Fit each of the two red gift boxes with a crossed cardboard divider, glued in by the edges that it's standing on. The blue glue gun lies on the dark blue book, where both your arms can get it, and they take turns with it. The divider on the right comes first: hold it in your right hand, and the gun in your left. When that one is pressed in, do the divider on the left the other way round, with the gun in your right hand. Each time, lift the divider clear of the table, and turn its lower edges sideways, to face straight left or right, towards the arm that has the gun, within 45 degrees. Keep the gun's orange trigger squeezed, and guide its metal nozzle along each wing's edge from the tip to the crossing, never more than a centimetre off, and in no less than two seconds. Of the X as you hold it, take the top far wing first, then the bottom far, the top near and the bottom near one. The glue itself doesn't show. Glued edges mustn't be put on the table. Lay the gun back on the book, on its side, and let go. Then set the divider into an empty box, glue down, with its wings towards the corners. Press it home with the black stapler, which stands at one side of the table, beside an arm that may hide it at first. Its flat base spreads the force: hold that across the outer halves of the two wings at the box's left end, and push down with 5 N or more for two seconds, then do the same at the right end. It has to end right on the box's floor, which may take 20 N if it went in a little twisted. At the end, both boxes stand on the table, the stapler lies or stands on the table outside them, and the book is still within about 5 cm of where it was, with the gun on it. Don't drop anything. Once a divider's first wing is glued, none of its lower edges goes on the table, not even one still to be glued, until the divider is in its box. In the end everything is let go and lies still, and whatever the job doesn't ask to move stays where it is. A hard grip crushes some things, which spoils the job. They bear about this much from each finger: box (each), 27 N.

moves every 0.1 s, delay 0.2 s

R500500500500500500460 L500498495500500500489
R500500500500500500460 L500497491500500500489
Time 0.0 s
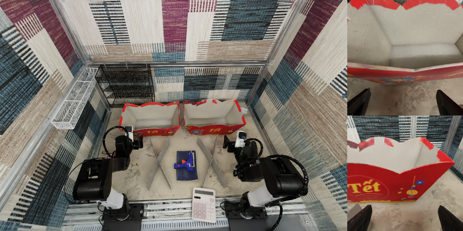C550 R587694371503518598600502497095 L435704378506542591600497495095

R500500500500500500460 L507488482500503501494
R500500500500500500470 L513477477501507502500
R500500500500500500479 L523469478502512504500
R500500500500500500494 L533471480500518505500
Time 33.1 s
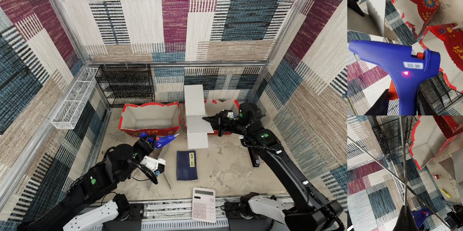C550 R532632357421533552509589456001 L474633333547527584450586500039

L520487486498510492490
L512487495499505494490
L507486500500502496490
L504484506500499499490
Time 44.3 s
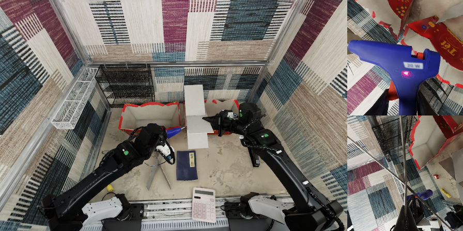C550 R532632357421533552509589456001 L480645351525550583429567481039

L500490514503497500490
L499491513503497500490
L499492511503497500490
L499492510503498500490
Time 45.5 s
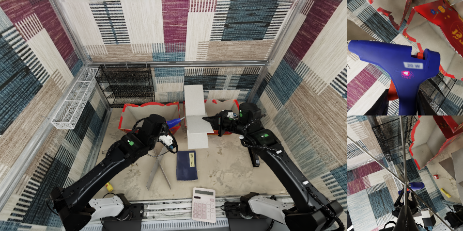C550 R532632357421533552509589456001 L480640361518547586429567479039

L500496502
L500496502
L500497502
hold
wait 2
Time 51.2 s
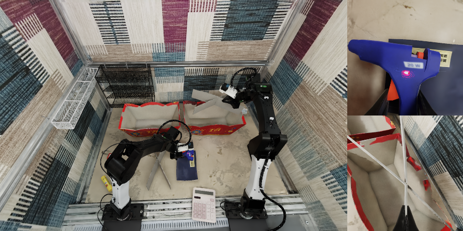C550 R570655409446569548545475586002 L510717351555583509508506400039

R498511490491499503499 L498511473490504500490
R498509492493499503499 L499507480492503500490
R498505495496500502499 L498504487494502501490
R498500496 L498501494497501501490
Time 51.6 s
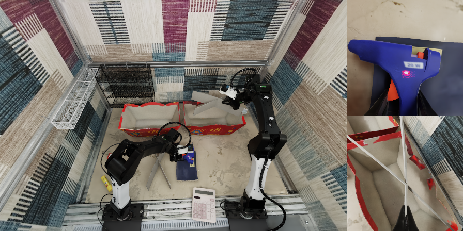C550 R570657408445571544545480587002 L510719346555583503505500400039

R499499498 L498501497
R499497498
R499497498
R500497499
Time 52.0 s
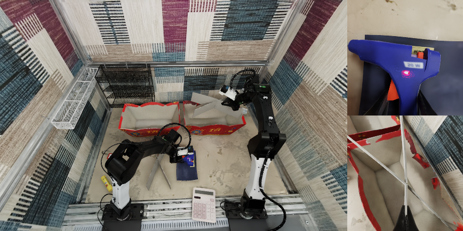C550 R569659407444571542544483588002 L510720344555583499504496400039

R500494499
R500490500503500499499
R500490500
R500491500
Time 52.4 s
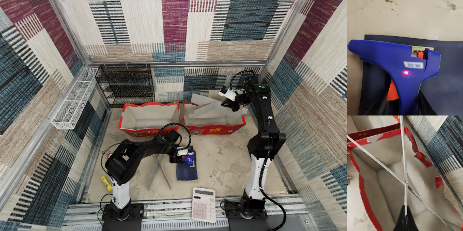C550 R569660407444572540544485588002 L510720344555583499504496400039

R500492500
R500494500
R500497500
hold
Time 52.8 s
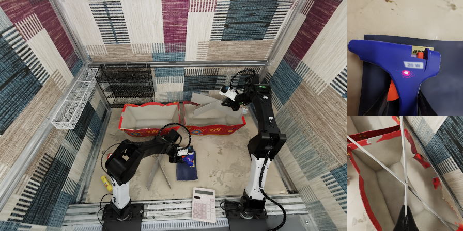C550 R569658407444571542544483588002 L510720344555583499504496400039

R500504499
R501504499 L499500500500500500540
R501504500 L500500500500500500540
R501504500 L500500501500500500534
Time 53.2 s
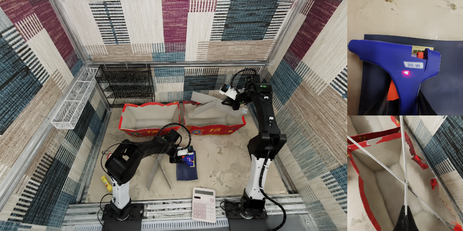C550 R569657407444571543544482588002 L510720344555583499504496400039

R501503501 L500500503
R501503501 L500500503
R501503501 L500500503
R501503501 L500500503
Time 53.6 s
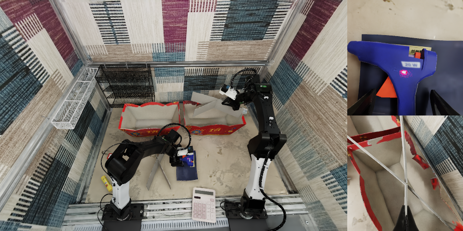C550 R569657406444571542544483588002 L510720343555583498504495400077

R501503501 L500500503
R500503501 L500500503
R500503501 L500500502
R501503501
R501503501
R501502501
R500502501
R500502501
R500502501
R500502501
R500502501
hold
R500502501
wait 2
L500495501
L499490501
L497478501
L495467499
R500503501 L491456499
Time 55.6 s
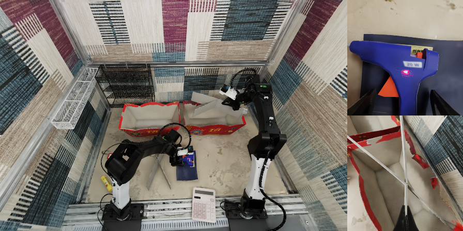C550 R569657406444571542544482588001 L510719344555584498504496400077

R500505501 L487447499501499499500
R500509502498500500499 L484452497501491500500
R499510503497500500499 L482462493500484501500
R499514505496500499499 L482475489499478502500
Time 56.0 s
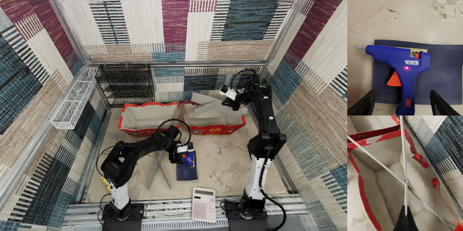C550 R569658407444572542544483588001 L509712344554584499504496400077

R499520506495500499499 L481485487498474503500
R498526505492499498499 L482490488498472502500
R497529504491499498499 L485489492499471501500
R495533505491499498499 L487486496501469500500
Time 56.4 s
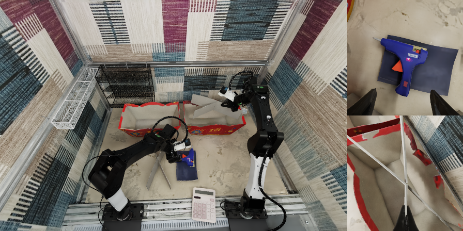C550 R570664409445574539545487588001 L504702343551585511524498403077

R494537502489499498499 L487484498503469499500
R495534501491499498499 L487485497503469499500
R496531501493499498499 L485486497503469499500
R497526498495499499499 L485487498504468498500
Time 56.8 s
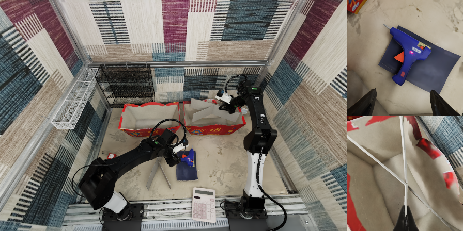C550 R569676412446578532544494590001 L500699340544587524548499412077

R497524499 L484489497504468498500
R498520499 L482490497504468498500
R498510501503499499499 L481490497504468498500
R497498503506499499499 L479492497503467499500
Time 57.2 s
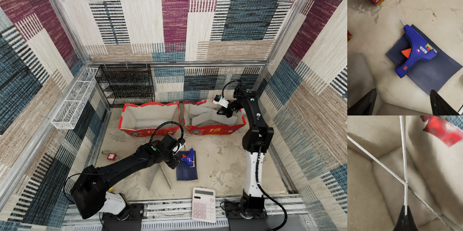C550 R569688411446581525544502590001 L498696337536586537569502428077

R497491503507499499499 L477494495503467499500
R497487502507499500499 L476496494503467499500
R497487501507499500499 L475495494504467499500
R497489500506499500499 L473495494504467499500
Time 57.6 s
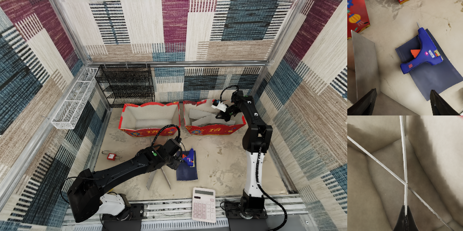C550 R569697411447581523544503590001 L496693336525584548586503449077

R497491500505499500499 L472496494505467500500
R498491501505499500499 L472494495506467500500
R498491501505500500499 L473493495507467500500
R499492500504500500499 L473491496507467499500
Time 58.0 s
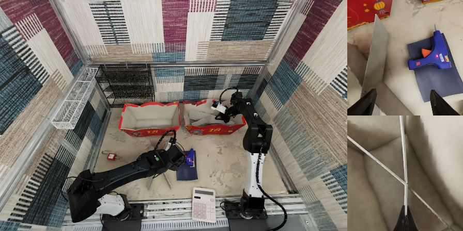C550 R569700412447581524544502590001 L492693334512583555597503474077

R500491500504500500499 L474490497507467499500
R500491501504500500499 L474491496507467500500
R500492500503500500499 L474492495507467501500
R500495500503500500499 L472492494507468501500
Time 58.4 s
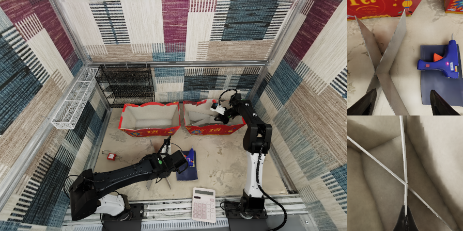C550 R568703411446581525543501590001 L488692332497581559600502502077

R500497501 L471491494507468501500
R500498501 L473497495507473502500
R500499501 L477502497506480503500
R500499501 L479506497505485504500
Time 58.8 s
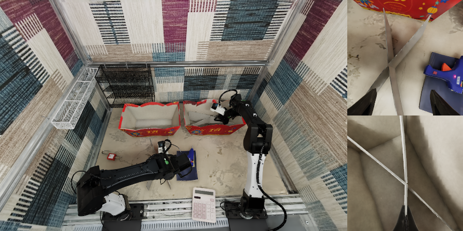C550 R568703411446580526543500590001 L485691330482579559595499530077

R501500501 L481506498505489504500
R500500502 L483505498504493505500
R500501502 L484507498503495506500
R500502502 L484509498502497507500
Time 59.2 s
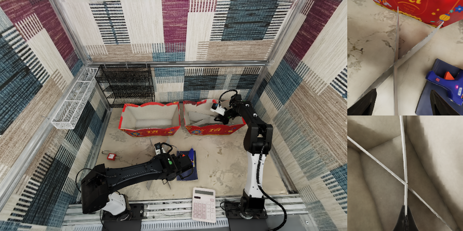C550 R568703411446580526543499590001 L483692330476577558590495544077

R501503502 L485511498502498507500
R500503502 L486509499502499506500
R500503502 L488506499503499506500
R500503502 L489503500503499506500
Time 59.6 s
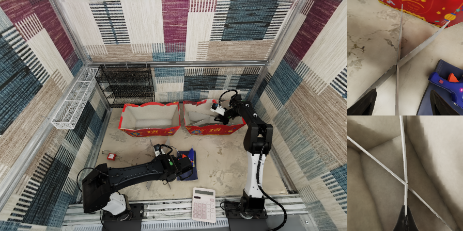C550 R568703411446580526543499590001 L482694330474577558589496546077

R501503502 L488502500502499506500
R501503502 L487501500502499506500
R500503502 L487501500502499506500
R500503502 L488500499502499505500
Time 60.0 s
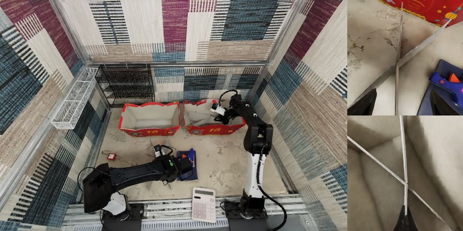C550 R568703411446580527543499590001 L482695330474577558589496546077

R500503502 L491500499501500504500
R501503502 L494499499
R500503502 L496499499
R500503502 L498498499
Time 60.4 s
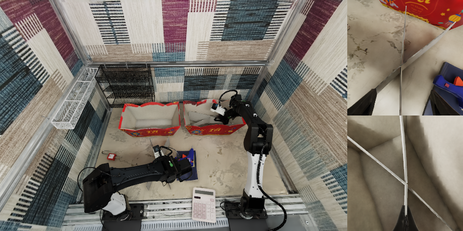C550 R568703411446580527543499590001 L480696330470575559589498546077

R500503502
R501503502
R501503502
R500501501501500499529
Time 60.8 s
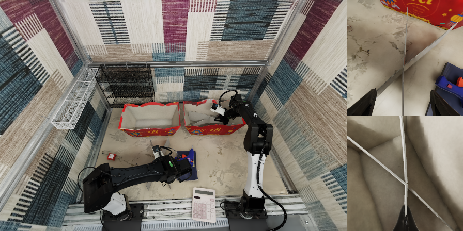C550 R568703411446580527543499590001 L479696330469574559589500546077

R500500500501500499529
R500500499500500499520
R501498497
R503490495
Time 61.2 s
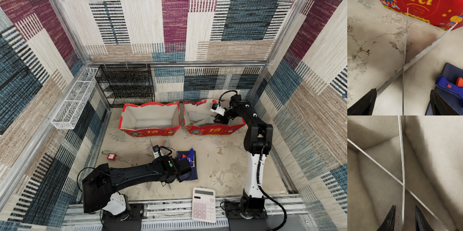C550 R568704412446579528543497590028 L479695330470574559589499546077

R505482494
R505483494
R503483495
R503486495
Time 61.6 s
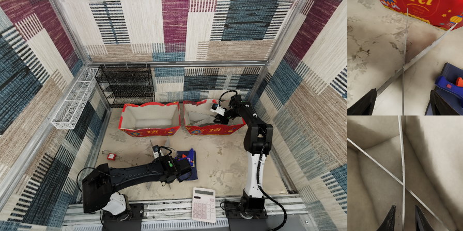C550 R568703412446580528543497590028 L479695330470574560589499546077

R503488495
R503488497
R503490498
R501492499
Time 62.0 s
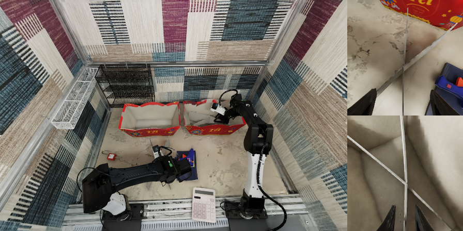C550 R568702411446580526542499591028 L479695330470574560589499546077

R500494499
R500494500
R500496501
hold
